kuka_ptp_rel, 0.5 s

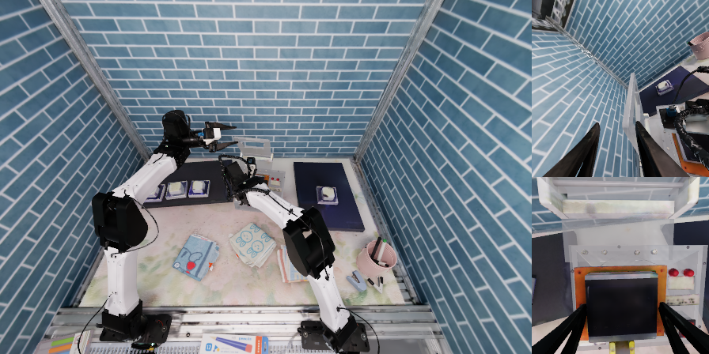R joints 39 127 107 -35 32 34, 486 -24 129, 71 -10 -70, -11 -99 3, 93. L joints -12 129 120 7 66 47, 534 36 347, 21 -98 -1, -69 -14 -71, 48. Camera -30 -91 800, 64 1 -77, 3 -100 1

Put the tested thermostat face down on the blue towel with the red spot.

R: PTP_REL {A1 0.15, A2 0.09, A3 -0.41, A4 -0.04, A5 0.38, A6 -0.07}
R: GRIP(93.8)
L: GRIP(47.6)
